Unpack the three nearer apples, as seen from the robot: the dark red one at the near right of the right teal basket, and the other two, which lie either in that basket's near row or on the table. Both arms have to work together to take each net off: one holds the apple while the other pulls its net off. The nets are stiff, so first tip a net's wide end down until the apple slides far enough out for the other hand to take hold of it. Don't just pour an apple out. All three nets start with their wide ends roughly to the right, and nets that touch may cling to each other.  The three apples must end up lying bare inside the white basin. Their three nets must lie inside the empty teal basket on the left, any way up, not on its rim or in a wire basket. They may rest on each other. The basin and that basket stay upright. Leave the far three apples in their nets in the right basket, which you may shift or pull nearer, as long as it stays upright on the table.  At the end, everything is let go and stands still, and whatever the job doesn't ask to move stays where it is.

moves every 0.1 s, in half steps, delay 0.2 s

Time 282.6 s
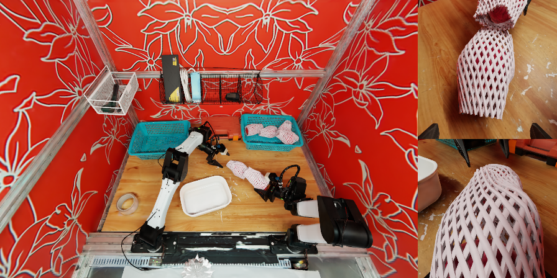C550 R561704345426535558563503578075 L524703376579550463451514414083

L533524500503494495500
L524510506505494497500
L519492510507496494500
L512488507505498497500
L509488502
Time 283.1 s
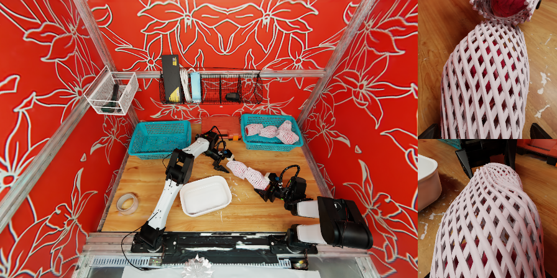C550 R561705345426535558563502578074 L531711374580549464453513413083

L508488500
L508488500503498497493
L508488500503498497493
L506488499502500500486
L506482499504500499486
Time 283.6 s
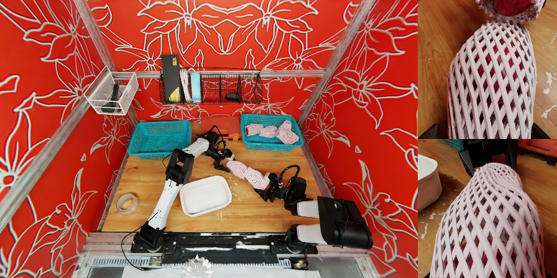C550 R561705345426535558563502578074 L531712375580548465454513412077

L504480501504500499486
L503480503504500499486
L501484504504500499486
L499492502502500500486
L499492502502500500486
